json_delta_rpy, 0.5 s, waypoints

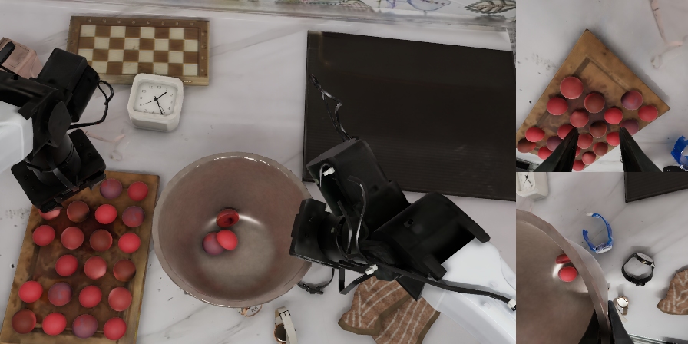R 232 -137 160, 30 26 -92, -18 -93 -32, 8. L 327 179 88, 2 -1 -100, 58 -82 2, 46. Camera -4 -7 863, 42 -9 -90, -4 -100 8

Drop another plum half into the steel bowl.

{"right": {"position": {"x": -0.1, "y": 0.2, "z": 0.2}, "rotation": {"roll": 0.1, "pitch": 0.0, "yaw": 0.0}, "grip": 0.00}, "left": {"position": {"x": -4.5, "y": 4.9, "z": -16.0}, "rotation": {"roll": 0.5, "pitch": 2.1, "yaw": 0.0}, "grip": 0.47}}
